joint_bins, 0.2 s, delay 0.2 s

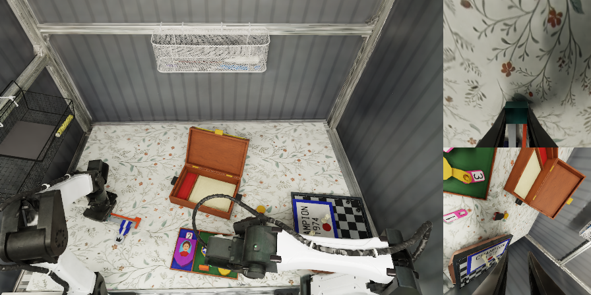R joints 78 72 61 -75 48 -26, 160 -132 198, 73 -10 -68, 67 28 68, 32. L joints 7 98 55 -44 -10 -67, 282 366 16, 2 17 -98, 96 -28 -3, 31. Camera -122 -49 882, 63 -1 -77, -2 -100 0

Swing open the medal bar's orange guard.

139 130 124 149 126 120 86 117 123 131 117 137 132 0
